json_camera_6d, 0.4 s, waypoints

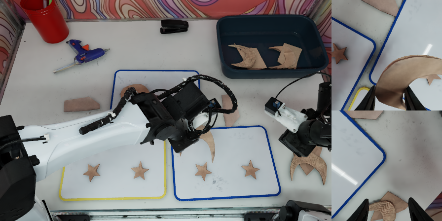R 337 61 666, 1 11 99, 65 -75 8, 57. L 56 65 672, 32 22 92, 48 80 -36, 41. Camera 718, -1 -45 -89
{"right": {"position": [0.337, 0.061, 0.666], "rotation": [-0.758, -0.647, 0.082, 0.653, -0.754, 0.078], "gripper": 0.057}, "left": {"position": [0.056, 0.065, 0.672], "rotation": [0.815, -0.559, -0.154, 0.482, 0.800, -0.357], "gripper": 0.041}}

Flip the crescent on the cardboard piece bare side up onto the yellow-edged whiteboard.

{"right": {"position": [0.379, 0.091, 0.667], "rotation": [-0.915, -0.327, 0.237, 0.382, -0.892, 0.242], "gripper": 0.058}, "left": {"position": [0.060, 0.096, 0.679], "rotation": [0.798, -0.592, 0.113, 0.587, 0.724, -0.362], "gripper": 0.030}}
